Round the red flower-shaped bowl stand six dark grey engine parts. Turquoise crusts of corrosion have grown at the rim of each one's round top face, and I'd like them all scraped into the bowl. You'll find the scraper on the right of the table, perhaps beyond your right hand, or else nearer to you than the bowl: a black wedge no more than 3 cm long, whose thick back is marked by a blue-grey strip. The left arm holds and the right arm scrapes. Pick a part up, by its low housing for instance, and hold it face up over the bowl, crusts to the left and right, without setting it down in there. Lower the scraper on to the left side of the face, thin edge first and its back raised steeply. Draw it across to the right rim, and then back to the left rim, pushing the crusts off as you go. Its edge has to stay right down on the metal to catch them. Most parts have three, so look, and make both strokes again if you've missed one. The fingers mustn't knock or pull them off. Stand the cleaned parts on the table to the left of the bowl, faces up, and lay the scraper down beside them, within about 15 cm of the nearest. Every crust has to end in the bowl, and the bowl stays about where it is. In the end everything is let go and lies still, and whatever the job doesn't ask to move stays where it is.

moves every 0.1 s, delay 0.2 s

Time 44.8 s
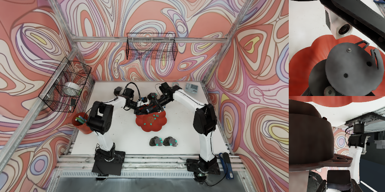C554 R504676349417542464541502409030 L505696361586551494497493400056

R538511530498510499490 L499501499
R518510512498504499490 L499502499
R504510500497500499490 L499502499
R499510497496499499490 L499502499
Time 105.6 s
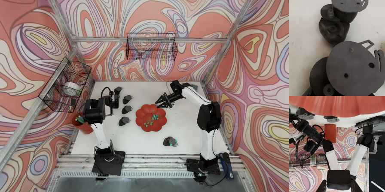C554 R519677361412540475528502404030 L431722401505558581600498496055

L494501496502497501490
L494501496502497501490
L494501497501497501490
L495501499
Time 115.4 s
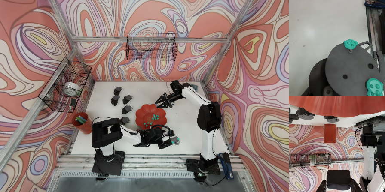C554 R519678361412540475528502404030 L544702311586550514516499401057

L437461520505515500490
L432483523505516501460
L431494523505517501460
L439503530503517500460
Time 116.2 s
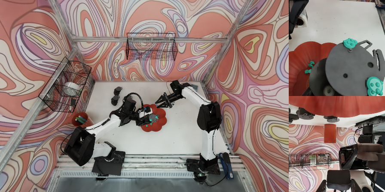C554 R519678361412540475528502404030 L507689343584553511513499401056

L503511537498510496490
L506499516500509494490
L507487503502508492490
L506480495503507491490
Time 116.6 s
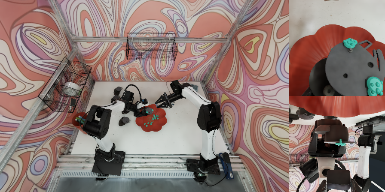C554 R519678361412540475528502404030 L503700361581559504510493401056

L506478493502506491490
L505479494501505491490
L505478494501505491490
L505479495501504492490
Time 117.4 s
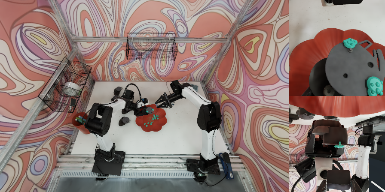C554 R519678361412540475528502404030 L504698361584555500505493400056

hold
hold
hold
hold
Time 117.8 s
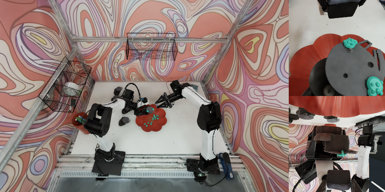C554 R519678361412540475528502404030 L505696360585552499503494400056

R492496496499498499490
R485492493498497498490
R474494489499495498490
R467500484499493498490
R471512485498494498490
R476520490499495498490
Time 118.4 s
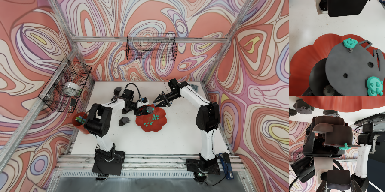C554 R514674359413540472532504405030 L505696361586552499503494400056

R487525497499498498490
R494529499
R501532499498500497490
R504533498498500497490
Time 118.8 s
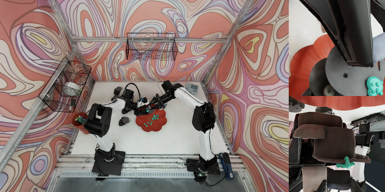C554 R506678356414540467537503407030 L505696361586552499503494400056

R511525502498502497490
R519520505499504497490
R526518508499505496490 L502498500
R533517509499506494490 L502498500
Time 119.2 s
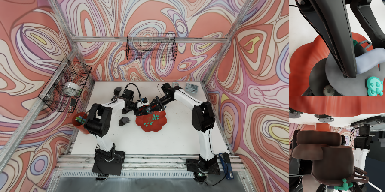C554 R506682356414537466537502407030 L504697360584554500504494400056

R536512508499507492490 L502497500
R537508505498507490490 L503496499
R530490505500506490490 L502497499
R520473505502504491490 L502498499
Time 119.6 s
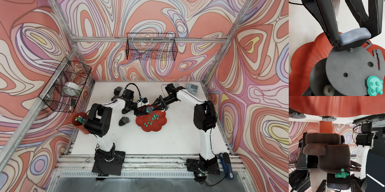C554 R513683359411533470532500405030 L504697361584554500504494400056

R496468496505498495490
R478470488506494498490 L499502500
R473490481503493498490 L498503500
R474505481501493498490 L498503500
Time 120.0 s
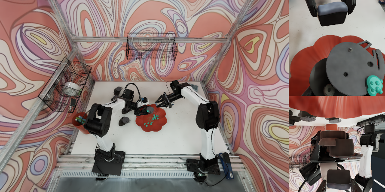C554 R519679363411539475527499404030 L505696361586551499502494400056

R484516489501496498490 L498503500
R491524495501498498490 L498503500
R493533496499499496490 L498503500
R492537494497499496490 L498503500
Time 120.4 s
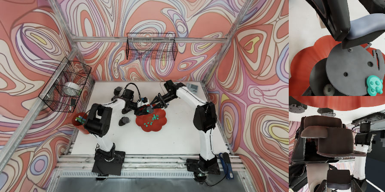C554 R510677357413539468535503406030 L505695361586551499502494400056

R485530491498497496490 L498503500
R480522489499496496490 L499503500
R476518486499495496490
R474515486499494495490 L503497500
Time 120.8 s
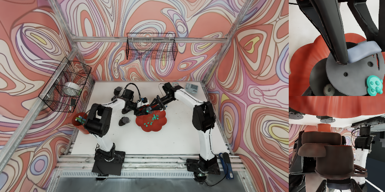C554 R507682357414538467536502407030 L504697361585553500504494400056

R488505481498496494490 L504496500
R501494473497498494490 L504496500501501497490
R508485475497499495490 L504495500501501497490
R508475477498499495490 L504496500501501497490
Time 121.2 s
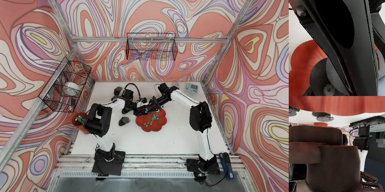C554 R502683354415538464540502409030 L503697361584555501505493400056

R509473489501500497490 L502499498
R512473497503501498490 L500502497
R529484517504506499490 L499504496
R544495534504511499490 L498504497
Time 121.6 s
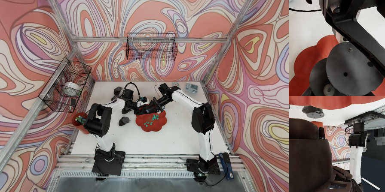C554 R503678349417539461541498409030 L505695362586551501504495400056

R547502537503512499490 L498504497
R539504529503510498490 L498504497
R520504511502504498490 L498504497
R505504498 L498504498
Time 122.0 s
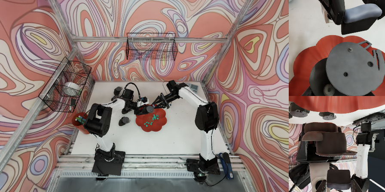C554 R516677360412539473530499404030 L505695362586551500504495400056

R501503494 L498503499
R501503495 L499503499
R501503495 L499502500
R501503495 L499502500
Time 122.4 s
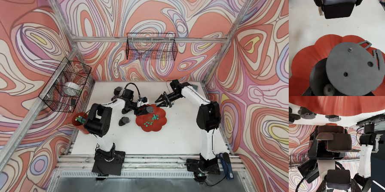C554 R518677362412540475527500404030 L505696361586551500504494400056

R501503495
R501502496
R501501497
R500499498
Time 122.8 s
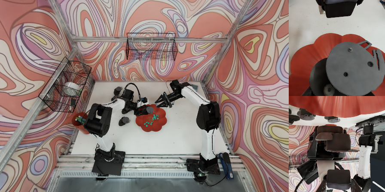C554 R519678362412541475528500404030 L504696361585552500504493400056

R500498499
R500497499
R500496500
R500496500
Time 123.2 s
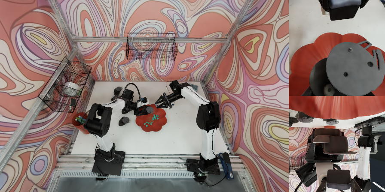C554 R519679361413542474528499404030 L504697361585552500504493400056

R500496500
R500497500
hold
hold
hold
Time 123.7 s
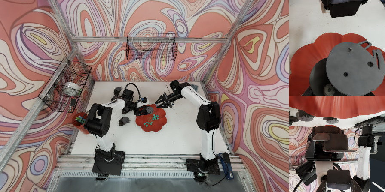C554 R519678361413541474528500404030 L504696361585552500504493400056

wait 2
L486501504501496500490
L471503508502491500490
R492509495505496496490 L449506513502482500490
R485518489511492491490 L434508519503474500490
R474526480518485486490 L428508520504468501490
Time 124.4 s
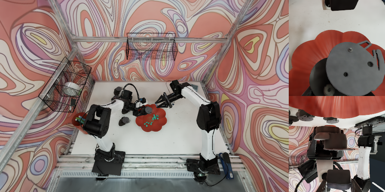C554 R519678361413542474528500404030 L500697361585552504509493401056

R468530476523479484490 L429507521504466501490
R469530478528475483490 L431506521504464501490
R471530484530473482490 L431505523505462501490
R475535488530472481490 L429504523505461501490
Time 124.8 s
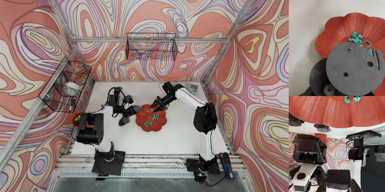C554 R509683353423556468544511411030 L477700365578553532540496409056

R479540488529471480490 L427502524506461501490
R481540488529469479490 L423499527509462502490
R482538488530468480490 L420498527511462503490
R480535491531467481490 L425511523509466503490
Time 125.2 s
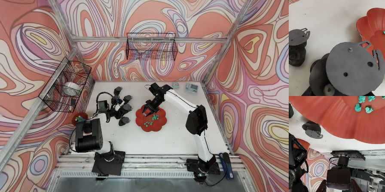C554 R497688346443576469571526434030 L456704369560553560572498430056

R479535493532467482490 L432525518507470502490
R477534495533467484490 L451536513503478501490
R477535495533467485490 L467537509502485501490
R476536494534467485490 L481525508503492502490
